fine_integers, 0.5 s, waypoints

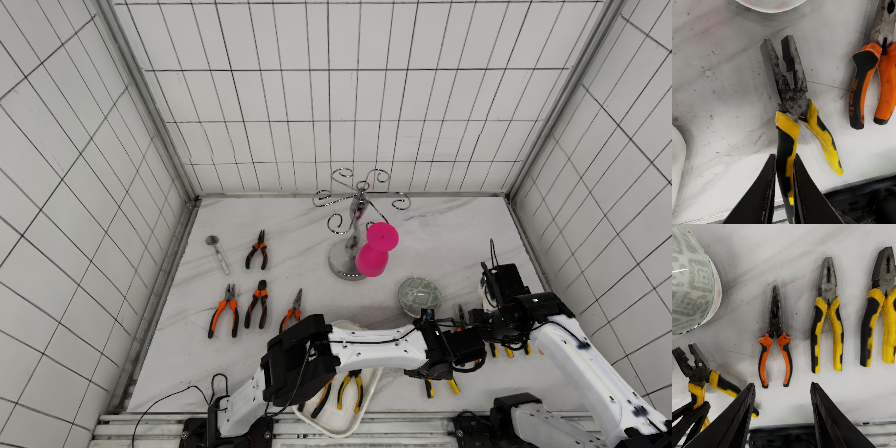R 195 -288 101, 26 -3 -97, -9 -100 0, 53. L 135 -152 46, 22 -17 -96, -16 -98 13, 15. Camera -132 57 884, 65 0 -76, -1 -100 -1
19539,-28813,10081,30953,-1449,4097,5253,13504,-15169,4629,29623,-2126,3436,1530

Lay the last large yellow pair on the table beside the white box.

19555,-28780,10088,31039,-1302,3909,5278,12954,-13118,3254,30638,-2740,2806,0
